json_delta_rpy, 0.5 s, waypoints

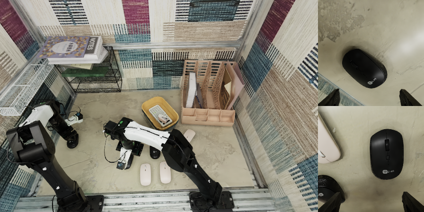R 223 80 85, 0 1 -100, 29 96 1, 80. L 336 445 80, -1 -1 -100, -63 -78 1, 79. Camera -115 -65 875, 63 -1 -78, -3 -100 -1

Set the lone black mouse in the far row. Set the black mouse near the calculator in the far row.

{"right": {"position": {"x": -13.3, "y": 23.6, "z": -1.9}, "rotation": {"roll": -0.5, "pitch": 0.2, "yaw": 5.6}, "grip": 0.87}, "left": {"position": {"x": 2.7, "y": 8.0, "z": -1.8}, "rotation": {"roll": 0.5, "pitch": -0.1, "yaw": 19.0}}}
